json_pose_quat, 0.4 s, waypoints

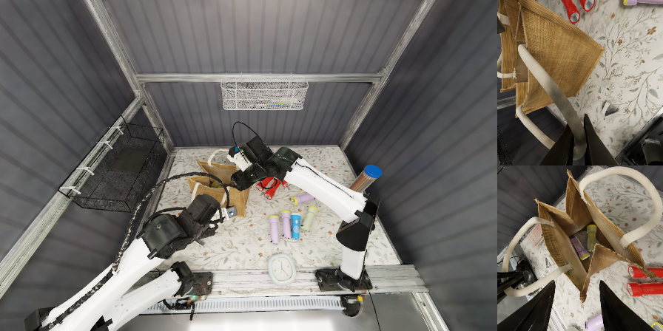R 310 97 258, 24 57 -79, 71 -65 -25, 57. L 189 201 216, 57 -8 -82, -80 -28 -53, 10. Camera -51 61 796, 63 -1 -78, -2 -100 0
{"right": {"position": [0.310, 0.097, 0.258], "rotation": [0.233, -0.880, -0.345, -0.228], "gripper": 0.057}, "left": {"position": [0.189, 0.201, 0.216], "rotation": [0.150, -0.756, 0.581, -0.263], "gripper": 0.010}}

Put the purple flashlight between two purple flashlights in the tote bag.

{"right": {"position": [0.251, 0.019, 0.173], "rotation": [0.147, -0.976, -0.154, -0.043], "gripper": 0.051}, "left": {"position": [0.188, 0.201, 0.216], "rotation": [0.150, -0.756, 0.581, -0.262], "gripper": 0.000}}
